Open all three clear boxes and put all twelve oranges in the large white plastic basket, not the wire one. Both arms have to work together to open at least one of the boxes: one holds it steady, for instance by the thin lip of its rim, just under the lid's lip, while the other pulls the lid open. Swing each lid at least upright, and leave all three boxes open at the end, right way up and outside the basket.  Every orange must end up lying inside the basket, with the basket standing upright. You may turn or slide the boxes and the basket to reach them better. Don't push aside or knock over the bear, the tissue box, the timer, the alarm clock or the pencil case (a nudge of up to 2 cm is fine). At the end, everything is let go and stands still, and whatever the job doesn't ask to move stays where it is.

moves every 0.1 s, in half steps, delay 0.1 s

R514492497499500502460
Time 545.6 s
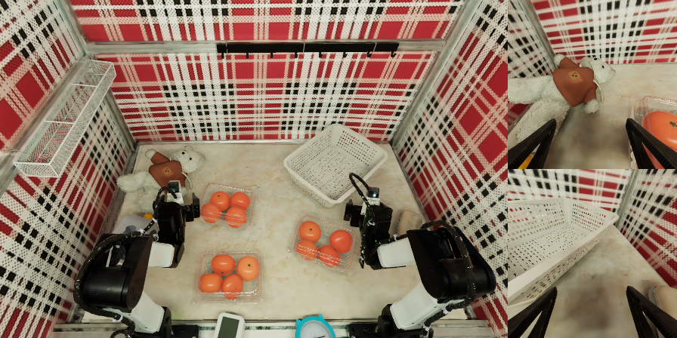C550 R595701379523536591597488480095 L435694383485529594599509513095

R529484493497502505460
R541474496494504513474
R544466503491504521494
R534468510484502528500
R524472514480502534500
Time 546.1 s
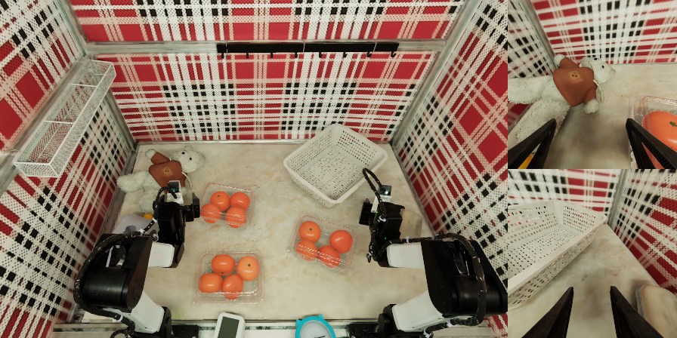C550 R604695379525539589597494475051 L435694383485529594599509513095

R516482508475502538500
R514490500469504540500
R512496493465504542500
R510496488462504542500
R507496486461504544500
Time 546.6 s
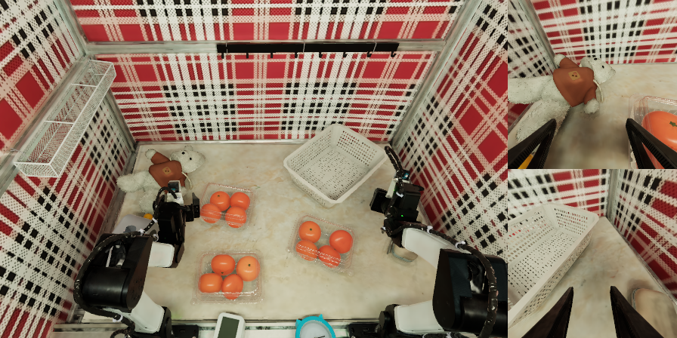C550 R609690382518555581595511471051 L435694383485529594599509513095

R504498483460504543500
R497504486459504545500
R491514489454504544500
R484520492451506545500
R480516494451508545500
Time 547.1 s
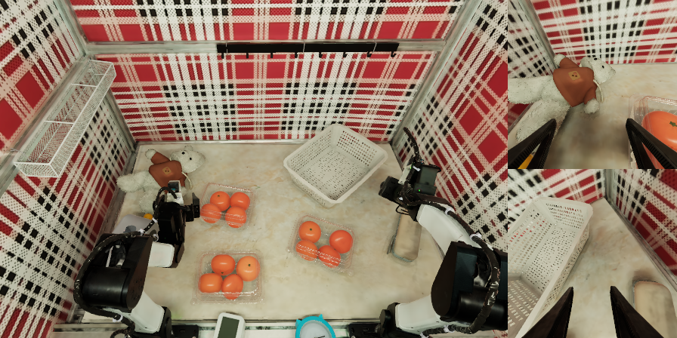C550 R611687384506573568590526464051 L435694383485529594599509513095

R475508498452510543500
R471504500452512543500
R465500503452514540500
R457498503452516540500
R454494501452516540500
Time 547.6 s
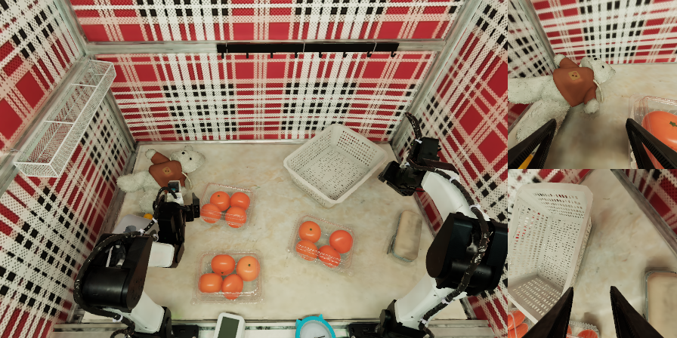C550 R609684390494585552581535453051 L435694383485529594599509513095

R446492498455516540500
R446496491457514536500
R450502481463512531500
R458508477466510526500
R465510477471508522500
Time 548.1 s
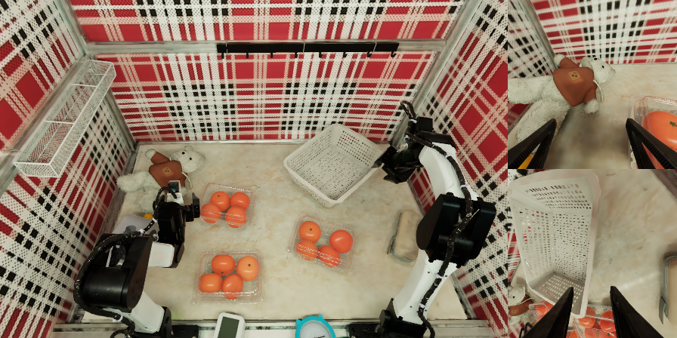C550 R603682395481591536568539438051 L435694383485529594599509513095

R471512483477504516500
R475518483482502512500
R476522486485502512500
R478520490486502510500
R481518490489500509500
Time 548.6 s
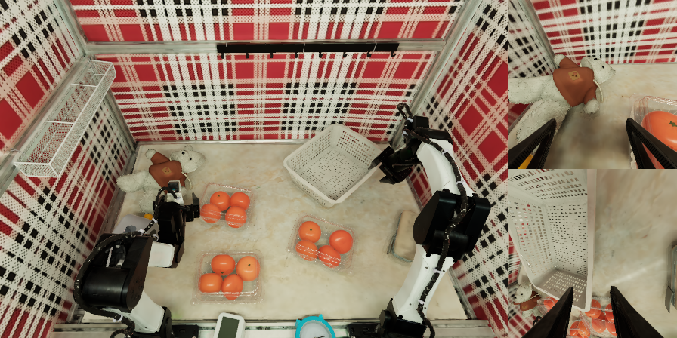C550 R601683394477592531564539434051 L435694383485529594599509513095

R483516489488500507500
R485510490491500506500
R486510488491500506500
R486510488492498504500
R488508490492498504500
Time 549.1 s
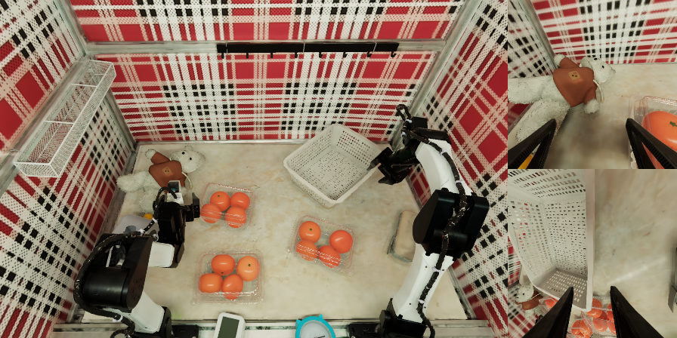C550 R600684394475592529563538433051 L435694383485529594599509513095

R491508492493498503500
R496504495
hold
R501494503
R502492504
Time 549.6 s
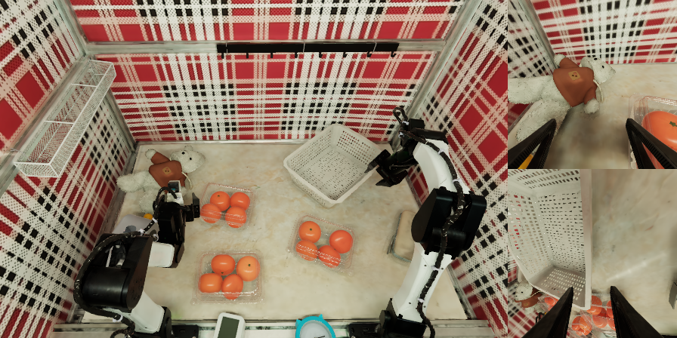C550 R598685393474593526563537432051 L435694383485529594599509513095

R502494504
hold
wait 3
R497514505
R493526507
R488542511
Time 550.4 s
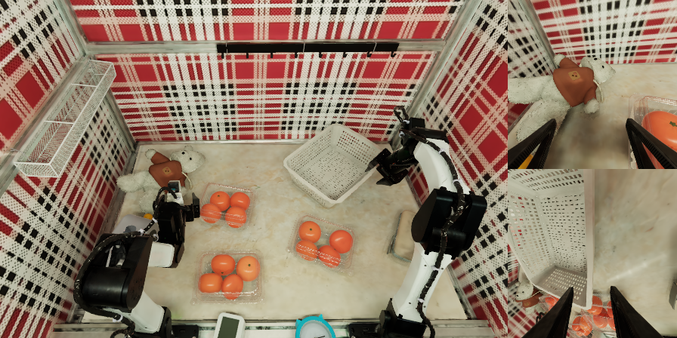C550 R598685393474593527563538432051 L435694383485529594599509513095

R484560513
R483568518
R484568521
R490558519
R492548516
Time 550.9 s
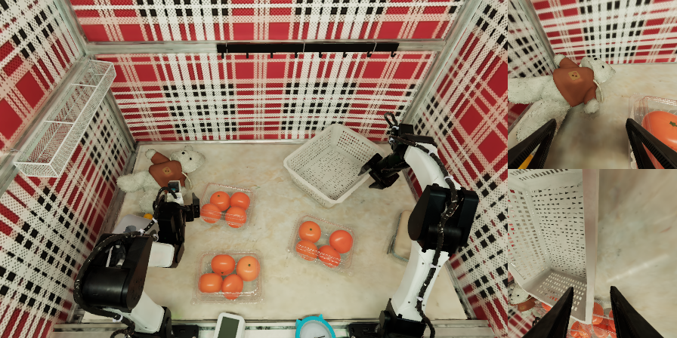C550 R595694396473593525564537433051 L435694383485529594599509513095

R498534511501504498460
R500522507501504498460
R501518503501502498474
R503518499499502497493
R503518499499502497494
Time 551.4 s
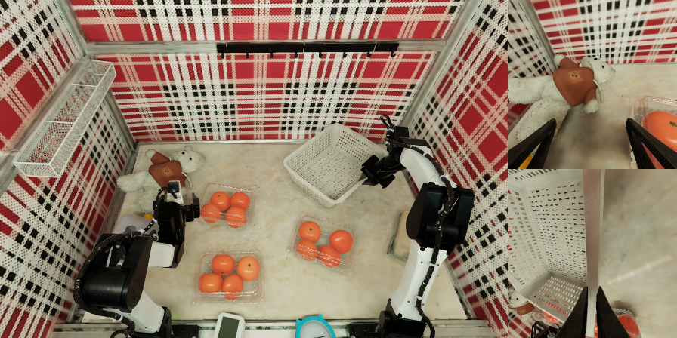C550 R594697397473592527563538432012 L435694383485529594599509513095

R503516499499502497494
R501516498
R501516498
R501516498
R501516498
R511516495499508497490
R518516490499516497490
R533516486499532497490
R545516482497544498490
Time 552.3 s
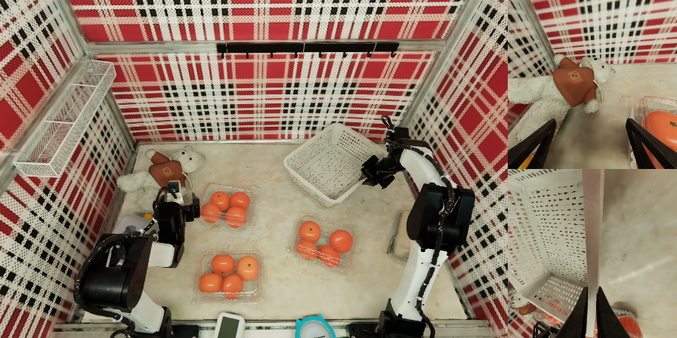C550 R594697397473592529561540432012 L435694383485529594599509513095

R553514485495554497490
R564514487493562496490
R568512495492568494490
R568512502490572493490
R563512513490574493490
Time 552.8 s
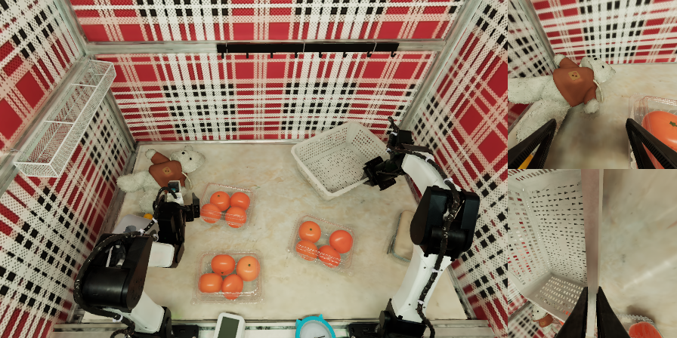C550 R597697398478591536542542420012 L435694383485529594599509513095

R558514524490574493490
R551514536492568494490
R542516545493564493490
R536516533493552493490
R528516523492542494490
